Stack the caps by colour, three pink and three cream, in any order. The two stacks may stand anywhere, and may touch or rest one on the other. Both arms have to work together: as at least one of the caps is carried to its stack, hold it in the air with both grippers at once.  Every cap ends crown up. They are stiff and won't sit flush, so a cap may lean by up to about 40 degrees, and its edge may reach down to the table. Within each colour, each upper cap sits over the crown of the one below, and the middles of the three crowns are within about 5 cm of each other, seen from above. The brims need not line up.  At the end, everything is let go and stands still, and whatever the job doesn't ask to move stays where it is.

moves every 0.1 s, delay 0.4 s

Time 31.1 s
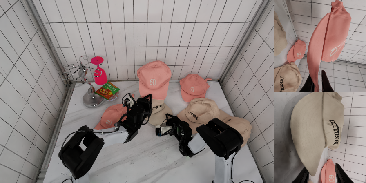C550 R542715376466531589489405529045 L515670382541507591489401513010

R501503499
hold
hold
hold
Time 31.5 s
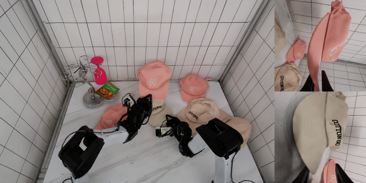C550 R543718375467534588487406532045 L515670382541507591489401513010

R502498494
R504498488
R507496481
R507489480503500502500
R507487480503500502500
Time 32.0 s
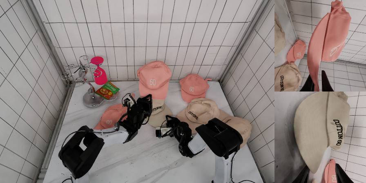C550 R543719375467535588486406533045 L515670382541507591489401513010

R505487482503500502500
R502474483501503510500
R500461482500506518500
R496453488496512535500
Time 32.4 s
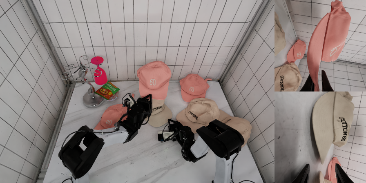C550 R547721368468538587485407535045 L515670382541507591489401513010

R493458494490517548500
R492471499483520559500
R491477500479521565500
R490473503478521569500
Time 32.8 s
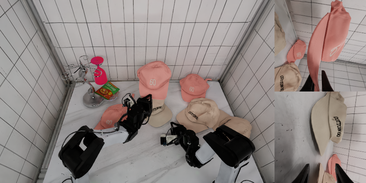C550 R547711362465532588499406534045 L515670382541507591489401513010

R488466506480521572500
R488462506480520574500
R488463505480519575500
R489463503479518575500
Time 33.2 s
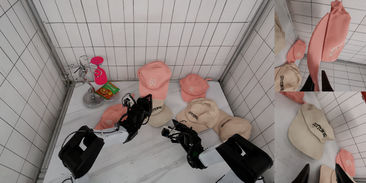C550 R545704361465529589554429545045 L515670382541507591489401513010

R489462502479517576500
R489460502478515576500
R490460501478514576500
R490459500478513576500
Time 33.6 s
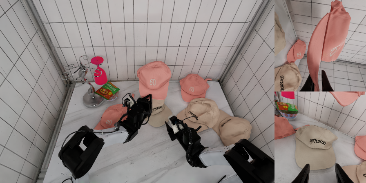C550 R541696362463524590591490540045 L515670382541507591489401513010

R490459498478512576500
R491459499477510575500
R492459500477509575500
R491461506479508570500
